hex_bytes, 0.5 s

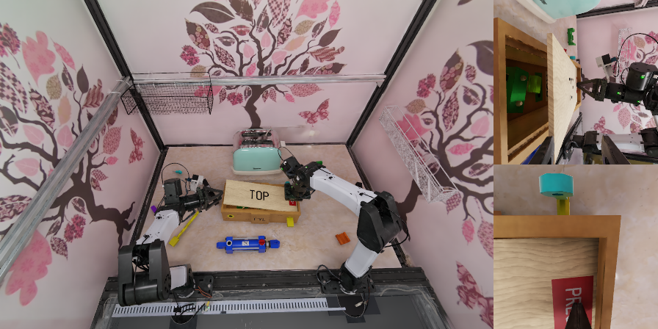R 200 778 446, 1 98 18, 100 0 -4, 0. L -121 709 420, 89 24 39, 27 -96 -1, 39. Camera 888, -1 77 64, 100 1 0

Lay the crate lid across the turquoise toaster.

7F8805802800800800FFF8077FC80180080080091D
